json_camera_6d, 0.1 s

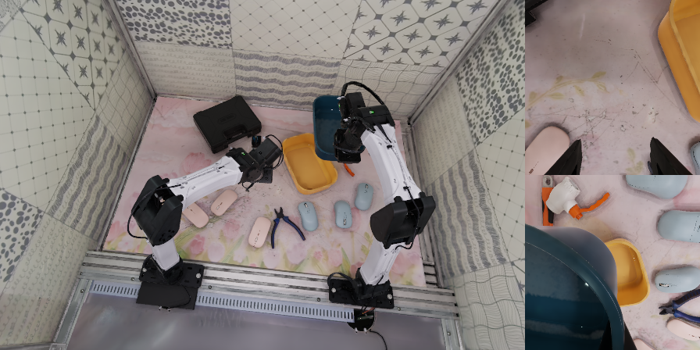R 248 -60 897, -2 31 95, -3 95 -31, 4. L -16 -7 962, 7 2 100, 100 4 -8, 58. Camera 983, 2 -47 -88
{"right": {"position": [0.248, -0.060, 0.897], "rotation": [0.999, 0.034, 0.011, -0.029, 0.951, -0.308], "gripper": 0.004}, "left": {"position": [-0.016, -0.007, 0.962], "rotation": [0.044, -0.999, 0.021, 0.996, 0.042, -0.075], "gripper": 0.058}}

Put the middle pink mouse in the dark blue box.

{"right": {"position": [0.219, -0.051, 0.893], "rotation": [0.999, -0.007, 0.032, 0.016, 0.951, -0.308], "gripper": 0.000}, "left": {"position": [-0.028, -0.001, 0.965], "rotation": [0.167, -0.985, -0.028, 0.974, 0.170, -0.152], "gripper": 0.071}}
